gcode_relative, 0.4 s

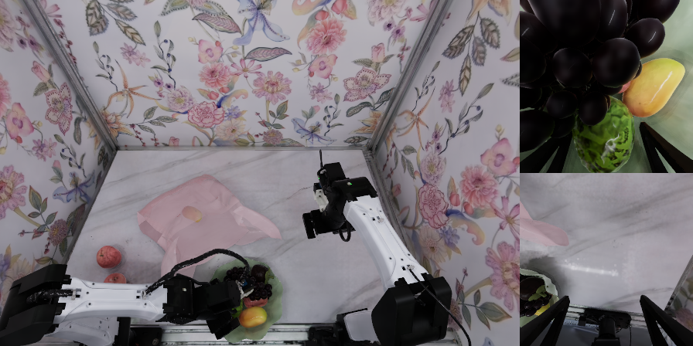R 254 -254 171, 15 2 -99, 18 -98 1, 92. L 78 21 48, 20 -33 -92, -86 -51 -1, 87. Camera -127 -62 884, 64 -1 -77, 0 -100 1

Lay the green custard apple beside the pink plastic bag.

T1 G91 G1 X0.0 Y0.0 Z0.0 A0.0 B0.0 C0.0 S91.9
T2 G91 G1 X0.3 Y0.4 Z-0.1 A-0.2 B-0.1 C-0.2 S72.5
